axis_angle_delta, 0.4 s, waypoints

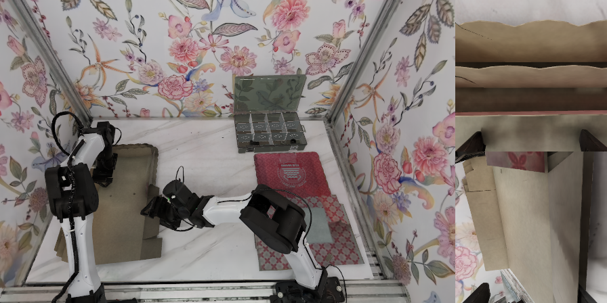R 268 170 75, 17 81 -57, -13 -55 -82, 70. L 481 371 21, 0 27 -96, 100 -1 0, 81. Camera -108 -28 900, 60 -8 -79, -11 -99 2

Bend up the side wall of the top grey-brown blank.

right position: 0.3 2.0 1.7; rotation: 0.98 -0.17 -0.09 2.8; gripper: 7.0
left position: -0.1 0.0 -0.8; rotation: 0.48 0.81 -0.34 0.5; gripper: 8.0
